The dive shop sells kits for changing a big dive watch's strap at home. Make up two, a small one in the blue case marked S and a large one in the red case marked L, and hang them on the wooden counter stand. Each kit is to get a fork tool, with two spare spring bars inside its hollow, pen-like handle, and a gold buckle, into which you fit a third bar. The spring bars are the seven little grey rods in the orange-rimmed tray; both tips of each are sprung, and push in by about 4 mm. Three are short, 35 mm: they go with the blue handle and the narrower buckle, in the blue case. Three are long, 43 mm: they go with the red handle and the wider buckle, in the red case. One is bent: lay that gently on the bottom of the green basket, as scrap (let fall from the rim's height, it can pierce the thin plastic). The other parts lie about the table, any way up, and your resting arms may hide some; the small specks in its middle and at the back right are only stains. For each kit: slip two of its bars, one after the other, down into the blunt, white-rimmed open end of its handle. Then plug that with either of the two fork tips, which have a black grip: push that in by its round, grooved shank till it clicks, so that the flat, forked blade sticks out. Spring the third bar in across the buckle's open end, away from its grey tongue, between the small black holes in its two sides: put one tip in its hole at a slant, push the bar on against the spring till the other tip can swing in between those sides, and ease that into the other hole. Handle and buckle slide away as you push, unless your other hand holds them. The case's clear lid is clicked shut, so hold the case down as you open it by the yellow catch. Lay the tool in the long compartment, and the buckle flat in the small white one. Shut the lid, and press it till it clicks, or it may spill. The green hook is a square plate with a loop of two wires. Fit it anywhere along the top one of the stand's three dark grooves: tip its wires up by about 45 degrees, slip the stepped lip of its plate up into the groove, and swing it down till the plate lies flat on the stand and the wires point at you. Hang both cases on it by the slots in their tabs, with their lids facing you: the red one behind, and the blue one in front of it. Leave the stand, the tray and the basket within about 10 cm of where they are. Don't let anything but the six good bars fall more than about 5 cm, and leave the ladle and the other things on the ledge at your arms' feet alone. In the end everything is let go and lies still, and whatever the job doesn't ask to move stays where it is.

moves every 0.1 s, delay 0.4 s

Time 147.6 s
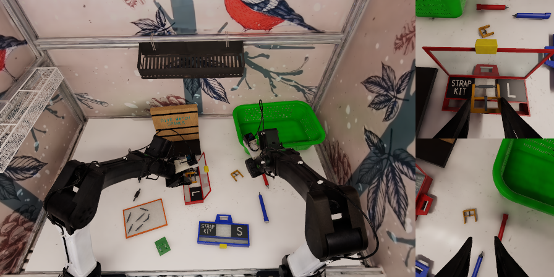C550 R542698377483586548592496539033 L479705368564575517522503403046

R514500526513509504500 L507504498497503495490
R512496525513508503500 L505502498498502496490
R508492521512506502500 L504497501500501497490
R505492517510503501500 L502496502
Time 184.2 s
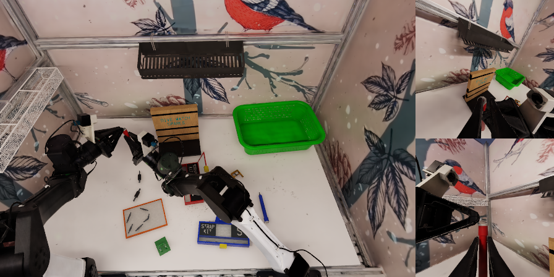C550 R425658387427459554558504582013 L423648381559502581578471444012

R504494504498500491490 L492532469476494516500
R502500502497499490490 L492538470474493517500
R500505502497500490490 L493542471472494517500
R500506503497500490490 L494542471472494516500
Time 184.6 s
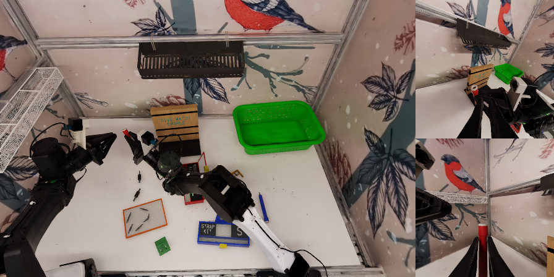C550 R426658388425463555558502581013 L422647371558515580581474447012

R501505504498500490490 L497542471472495516504
R502502504498500490490 L498541470472496516500
R504498505498500490490 L498537470473496516505
R505495504499500490490 L497534472475496517500
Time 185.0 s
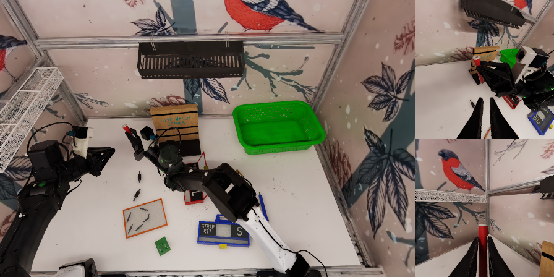C550 R426657390423469556559500581013 L420657364549542576587474459012

R505494504499500490490 L498535473475496517500
R506494505498499490490 L497537473474495517500
R507495506498499489490 L497538473474495517500
R508493507497499488490 L496537473474494517500
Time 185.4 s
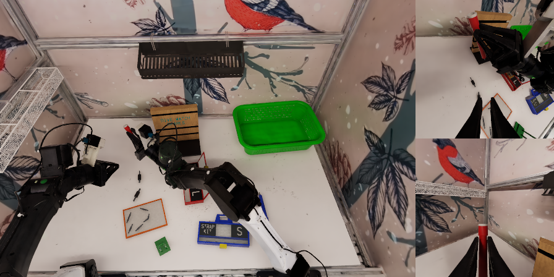C550 R427658392422476557560496580013 L422668355540566564591475467016

R516485507499500492490 L495537473475493517500
R522476506500500496490 L494537474475493517500
R517477497502499505490 L494538473476493517500
R509485488503498511490 L493539473476493516500
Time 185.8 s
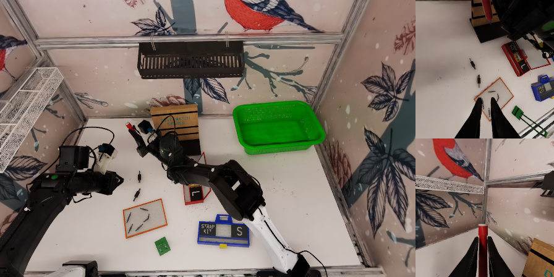C550 R429659395420485558560492580013 L424680348529584546595482473016

R501496485502497510490 L493529477482494513500
R496501483502497511490 L491529477483494512500
R492502482502497512490 L491528477484495511500
R490507482501497511490 L492530475483496511500
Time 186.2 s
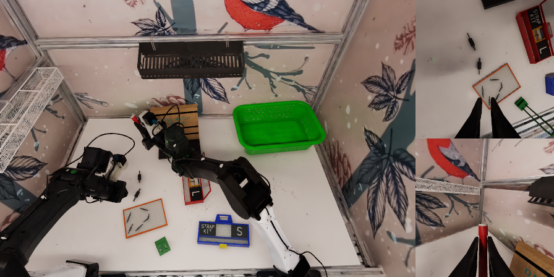C550 R435652398422483560562491578013 L426691342515595527597491478016

R491516486499498509490 L492527476484497510500
R493521491498499506490 L492520479487497508500
R494521492498499506490 L492517482490497507500
R494520492498499506490 L492516484492498506500
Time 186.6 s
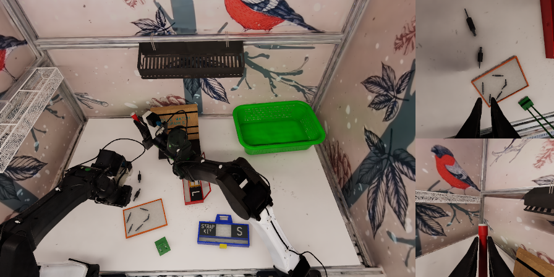C550 R434646393423470557561495579013 L426698339507598516598496483016

R492519490498499506490 L493516485493499505500
R491518490498498505490 L493515488494499504500
R492516490498498505490 L493515489494499504500
R492515491499499506490 L494515489494499504500
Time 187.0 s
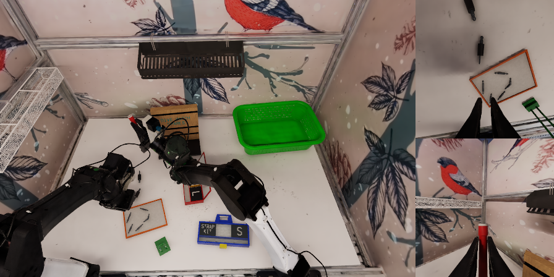C550 R433647392425464556561498579013 L426703337503599511599498484016

R494514493499499505490 L494513489494499504500
R494513494498499503490 L494510489494500504500
R495510496498499502490 L494508489494500504500
R496507497 L493507488494500504500
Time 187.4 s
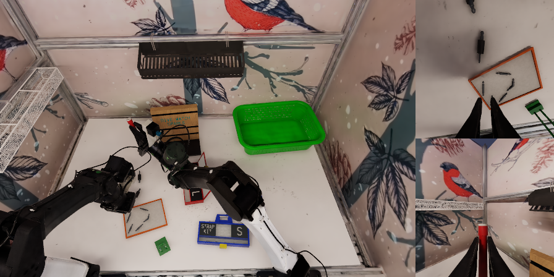C550 R432649389427460555560501580013 L426705336503599510599499485016

R495509497 L493507488494500504500
R495510497 L493507487494500504500
R495509497 L494506488494500504500
R496508498 L495504490495500503500
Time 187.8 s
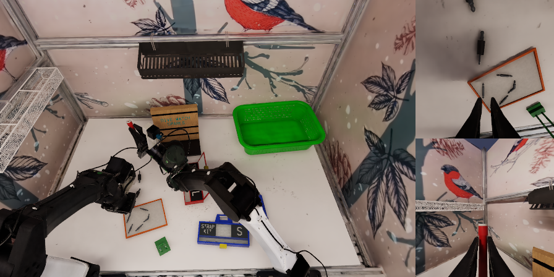C550 R432650389428458555560502580013 L426706337503599511599499485016

R498504500 L497502493497500502500
L498500496
L499500498
hold
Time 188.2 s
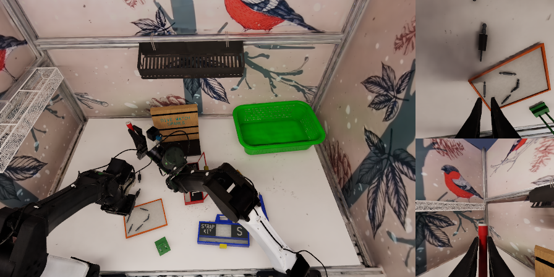C550 R430652388428458555560503580013 L425708334500600507599501485016

hold
hold
L501506501
L501511501
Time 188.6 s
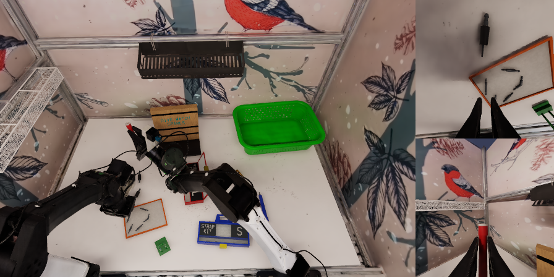C550 R430652388428458555560504580013 L424708333499600505599502485016

L501514502502500500500
L502514504
L503510506504500500500
L503509508504500499500
L502508508503499499500
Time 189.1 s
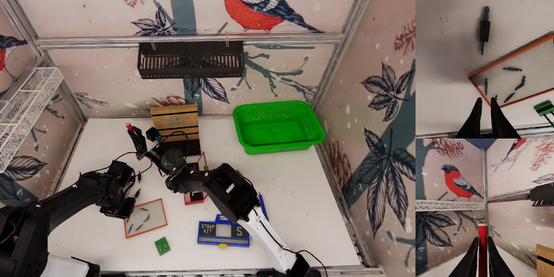C550 R430652388428458555560504580013 L424711332499600504599502485016

L502509507
L501509506
L501507506
L501504506
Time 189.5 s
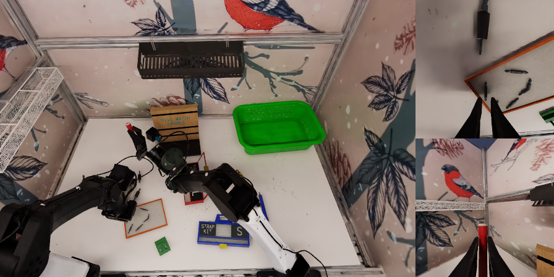C550 R430652388428458555560504580013 L424714332499600505599502484016

L501501506
L501501505
L501501504
L500501504
